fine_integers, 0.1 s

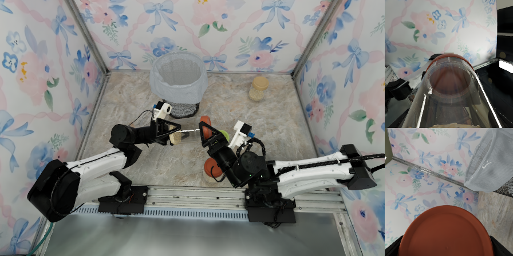R 137 -28 336, 85 53 7, 24 -27 -93, 86. L 143 53 315, -1 -96 28, -25 28 93, 82. Camera -190 1 884, 52 2 -85, 3 -100 -1
13686,-2771,33608,-15199,5109,-10907,8639,14291,5307,31460,12771,-1701,2045,8230

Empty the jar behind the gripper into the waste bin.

13680,-4768,33446,-15496,4843,-11118,4565,15364,5527,30810,13018,-1076,1946,4193
